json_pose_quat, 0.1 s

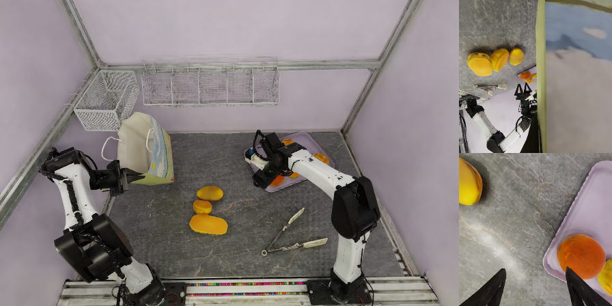R 387 -79 107, 23 26 -94, 75 -66 0, 73. L 304 352 254, 46 -65 -60, 88 23 42, 2. Camera -121 57 881, 64 -1 -77, -2 -100 0
{"right": {"position": [0.387, -0.079, 0.107], "rotation": [0.071, -0.897, -0.406, -0.162], "gripper": 0.073}, "left": {"position": [0.304, 0.352, 0.254], "rotation": [0.439, 0.612, 0.651, -0.090], "gripper": 0.002}}

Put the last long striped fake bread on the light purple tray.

{"right": {"position": [0.356, -0.055, 0.111], "rotation": [0.075, -0.874, -0.450, -0.166], "gripper": 0.074}, "left": {"rotation": [0.439, 0.612, 0.652, -0.090], "gripper": 0.000}}
